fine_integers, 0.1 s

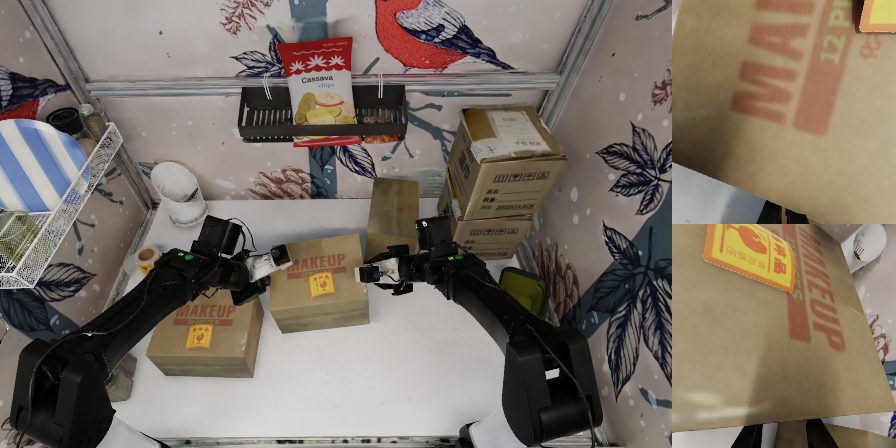R 358 -126 188, 37 74 -57, 81 5 58, 26. L 350 104 174, 35 -48 -81, -93 -30 -23, 0. Camera -116 -43 909, 65 -2 -76, -4 -100 -1
35781,-12600,18821,-15463,-21624,-13757,2643,34967,10422,17426,22360,-17444,8971,0

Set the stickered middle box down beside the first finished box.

38693,-8473,21215,-13593,-21129,-13481,2700,38567,7545,23361,20281,-16801,11846,0
